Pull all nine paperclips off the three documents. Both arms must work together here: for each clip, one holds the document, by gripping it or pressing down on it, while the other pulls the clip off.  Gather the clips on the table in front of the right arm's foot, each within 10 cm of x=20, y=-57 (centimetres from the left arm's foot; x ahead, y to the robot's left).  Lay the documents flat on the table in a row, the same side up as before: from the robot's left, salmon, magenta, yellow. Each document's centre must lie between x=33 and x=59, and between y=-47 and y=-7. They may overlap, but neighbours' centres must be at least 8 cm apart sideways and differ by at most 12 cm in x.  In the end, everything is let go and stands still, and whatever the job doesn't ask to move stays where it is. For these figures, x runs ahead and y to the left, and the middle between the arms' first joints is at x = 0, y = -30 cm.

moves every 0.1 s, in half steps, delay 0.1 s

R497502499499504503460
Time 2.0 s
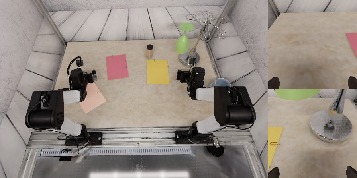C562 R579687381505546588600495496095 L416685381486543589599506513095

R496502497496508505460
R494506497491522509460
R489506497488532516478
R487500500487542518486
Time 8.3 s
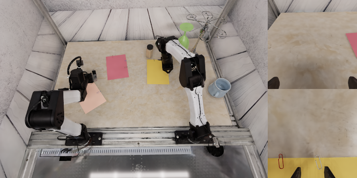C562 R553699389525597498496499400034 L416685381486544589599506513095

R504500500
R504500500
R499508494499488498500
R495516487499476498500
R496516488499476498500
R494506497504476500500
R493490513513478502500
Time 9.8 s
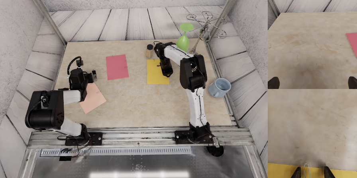C562 R553705385528596500509497401034 L416685381486544589599506513095

R492514507503496505500
R491514505503496505500
R492514507503496505500
R491514505503496505500
R491514505503496505500
R492514507503496505500
R492514507503496505472
R491514505503496505472
R494514497498496505486
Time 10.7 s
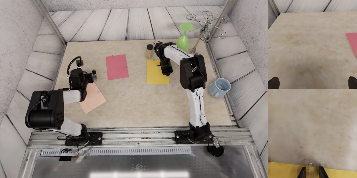C562 R553705386528596502510499400014 L416685381486544589599506513095

R495514491496496505500
R495514491496496505500
R495514491496496505500
R495504491496496505500
R497494490496496505500
R501470488496496505500
R502444487496496505500
R500434479496490505500
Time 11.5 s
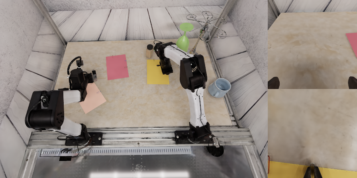C562 R553705386528596502510499401007 L416685381486544589599506513095

R498426479500484504500
R487438455503474505500
R476454431503468505500
R475470441503472505500
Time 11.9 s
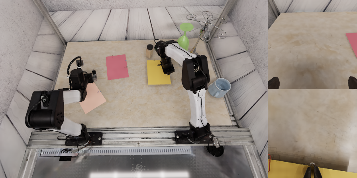C562 R553699380528596500517495402007 L416685381486544589599506513095

R467480452508474507500
R466486455511474508500
R470488444509474509500
R462482441512472509500
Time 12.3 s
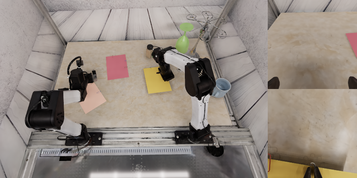C562 R550698368529596501530492405007 L416685381486544589599506513095

R460482442513474511500
R462486446512476509500
R462490441509474509500
R463492445509476509500
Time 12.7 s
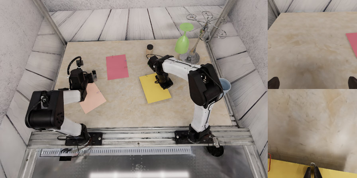C562 R545698356528596506542493410007 L416685381486544589599506513095

R467494447507478510500
R477490469507486510500
R481498481507490510500
R483506484507490510500
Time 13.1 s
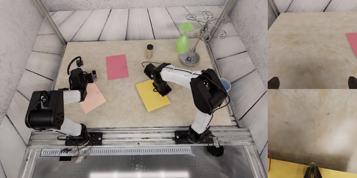C562 R541698347527596509551494414007 L416685381486544589599506513095

R482512480507490508500
R484506488507492510500
R486504499507496510500
R488504507508498511500
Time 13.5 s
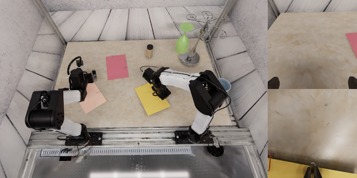C562 R540701343527596509555493417007 L416685381486544589599506513095

R490506507507498510500
R491510505507498508500
R491508505507498508500
R491510505505498509500
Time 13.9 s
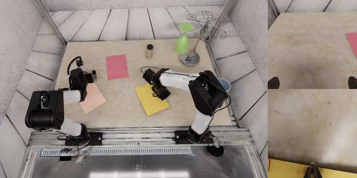C562 R540703343525596511555495417007 L416685381486544589599506513095

R493510504504498507500
R493506504504498507500
R493504504503498505500
R494504501
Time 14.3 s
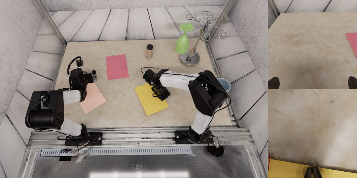C562 R539704344524596512555496417007 L416685381486544589599506513095

R496502500
R496502500
R496502500
R496502500
R496502500
R496502500
R496502500
R496502500
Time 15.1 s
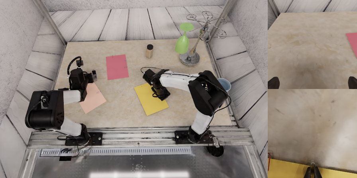C562 R539704344524596512555497417007 L416685381486544589599506513095

hold
hold
hold
hold
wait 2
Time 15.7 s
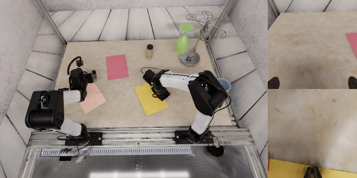C562 R539705344523596513555497417007 L416685381486544589599506513095

hold
hold
hold
R497498499499502503516 L514502492496504502460
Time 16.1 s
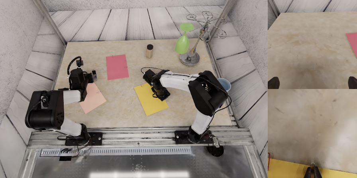C562 R539705344523596513556498417007 L416685381486544589599506513095

R498498501501502502516 L527502483495510503460
R501490502500500500510 L549504469489516506460
R502480504 L568504454486524508467
R502474504 L572506452482526509475
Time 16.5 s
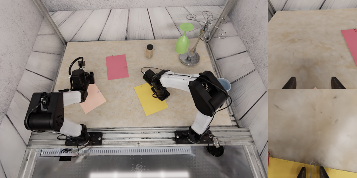C562 R538705343522597512556498417022 L421685379490546588599506508040

R503460505 L571514446479526511491
R502448508 L570520444477526512500
R503440510503498496500 L573526438475526513500
R506452506 L545524453479518511500
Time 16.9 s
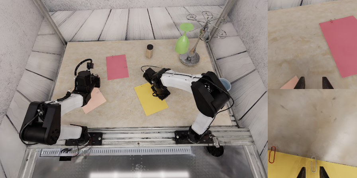C562 R537701344520597513556499417022 L434684372502551586599510492023

R507466510500492496500 L543524454479518511500
R506476515497486495500 L549522451477518512500
R504476525497480495500 L566516446478524514500
R503480523498484496500 L550506462485518510500
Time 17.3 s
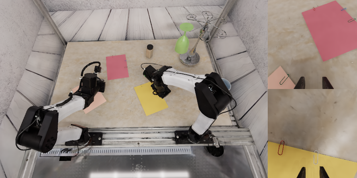C562 R537697345519597514560499420022 L444688365509560579597513479023

R504486528495480496500 L545500466487516509500
R506494533495476496500 L550498466487516509500
R502496542495470496500 L568494457485522510500
R503500535495476496500 L547490470490516507500
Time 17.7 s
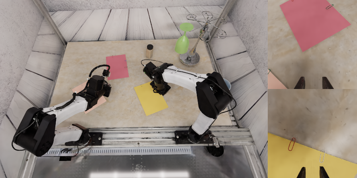C562 R536694348516598515569499428022 L454690358516567572593515466023

R499502537495474496500 L545492469489514508500
R498502542495470496500 L549496464486514508500
R497502549496466497500 L569496459484520509500
R499502541496474497500 L549498469488514507500
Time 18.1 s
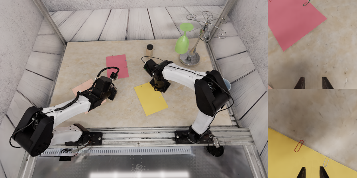C562 R535694352514598514579497439022 L464689352522572566587516454023

R499502541496474497512 L544506467484514509500
R496502543496472497512 L548510463483516511500
R495502550496468497507 L565508456481520510500
R499504539496476497500 L551504468486514508500
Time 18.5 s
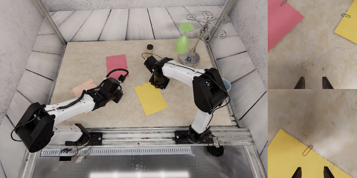C562 R534694356512598514587497451033 L473690346526577558581515443023

R496504534496474497500 L548504467484514509500
R492504532496472497500 L553508460482516509500
R488504536497468499500 L568508454480522509500
R492504532497476499500 L553506463483518507500
